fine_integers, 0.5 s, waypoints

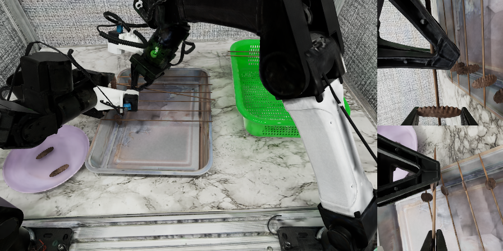R 331 101 129, -13 59 -80, 89 -28 -35, 2. L 342 167 134, 89 -27 -37, -34 14 -93, 43. Camera -124 -39 500, 66 2 -75, 0 -100 -2
33061,10114,12881,-21036,-13864,-3025,157,34231,16722,13369,-12461,17476,-11537,4283

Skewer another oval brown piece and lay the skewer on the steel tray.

32986,10170,12936,-20976,-13845,-3002,0,33888,15738,13230,-12766,17363,-11680,4206
